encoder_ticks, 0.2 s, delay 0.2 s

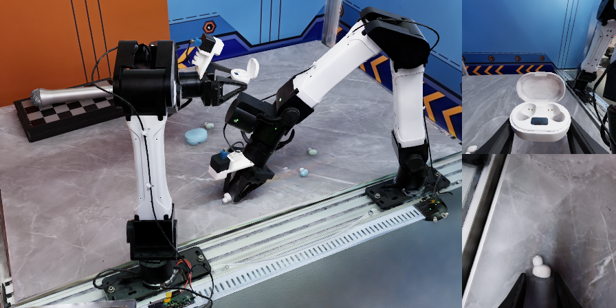R joints 63 104 56 -13 -14 -36, 144 77 21, -1 53 -85, 97 20 11, 32. L joints -24 104 55 38 76 7, 303 -6 204, -17 -98 -5, -98 17 5, 57. Camera -623 446 790, 71 -34 -61, -42 -91 0
2769,3235,2683,1897,1886,1633,32,1777,3232,2672,2481,2911,2132,57

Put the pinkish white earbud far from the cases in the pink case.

2771,3247,2686,1919,1886,1634,31,1776,3229,2672,2484,2912,2132,46
